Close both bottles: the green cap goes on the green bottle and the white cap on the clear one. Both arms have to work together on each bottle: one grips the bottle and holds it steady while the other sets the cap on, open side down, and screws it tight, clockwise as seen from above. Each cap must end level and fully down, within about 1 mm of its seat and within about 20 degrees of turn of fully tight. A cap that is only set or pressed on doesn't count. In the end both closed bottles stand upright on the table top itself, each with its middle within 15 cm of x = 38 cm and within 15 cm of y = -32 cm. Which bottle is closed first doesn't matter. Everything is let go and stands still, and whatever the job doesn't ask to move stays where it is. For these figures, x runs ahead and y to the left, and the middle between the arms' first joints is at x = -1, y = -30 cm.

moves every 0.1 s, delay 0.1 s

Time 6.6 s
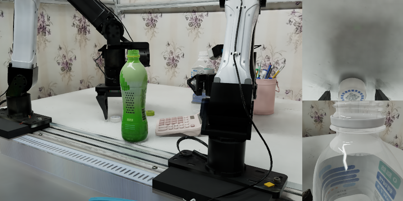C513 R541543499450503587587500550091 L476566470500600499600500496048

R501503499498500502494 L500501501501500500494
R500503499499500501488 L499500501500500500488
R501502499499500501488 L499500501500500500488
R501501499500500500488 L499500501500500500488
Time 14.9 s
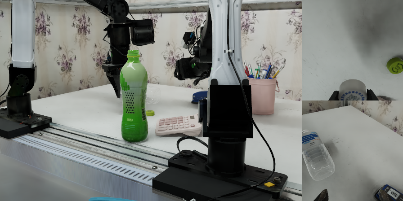C513 R530540513468537587594497535055 L481553480505600500588495547029

R522511472480509503500 L497531496500497504500
R521511467479509503500 L497527498500497504500
R520512462478510503500 L496524498500498503500
R515510467481508503500 L494521498500498504500
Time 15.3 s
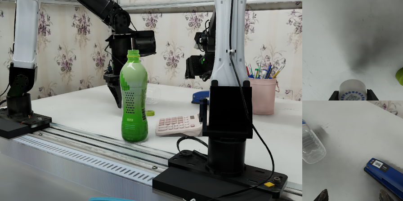C513 R539542504476553581597506524055 L482560479505600500587495548029

R513508462480508502500 L492521498500499505500
R514510457478509503500 L493519498500499505500
R511509462481507502500 L492517498499499505500
R509508458480508502500 L491515498499499505500
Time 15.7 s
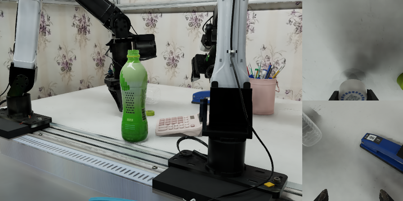C513 R543543496480564574598511516055 L483562479506600500587495549029

R506510453477508502500 L490513498499499505500
R504510458480506502500 L490513498499499506500
R501508453478506501500 L489512498499499506500
R498507450477506501500 L489512498499499506500
